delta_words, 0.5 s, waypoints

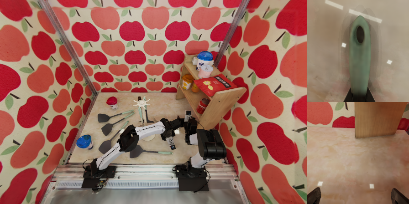R 257 805 510, -3 32 95, 100 2 3, 91. L 122 886 365, 16 98 7, -94 17 -29, 15. Camera 903, 0 77 64, 100 0 0

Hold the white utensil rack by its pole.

R right 0 open 1 L right 1 up 3 tipaway 0 open 13
